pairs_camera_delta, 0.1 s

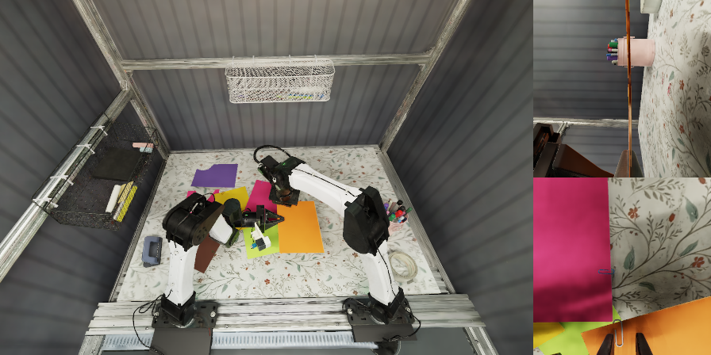R 69 96 827, 7 45 89, 97 18 -17, 17. L 52 155 794, 100 -1 0, 0 66 75, 0. Camera 821, -3 -62 -79

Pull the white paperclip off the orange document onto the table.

R: position x=-3 y=+5 z=+9 rotation rx=-0.9 ry=+1.1 rz=-0.8 grip=-5 | L: position x=+0 y=-3 z=-3 rotation rx=+1.2 ry=+0.6 rz=-0.5 grip=-1
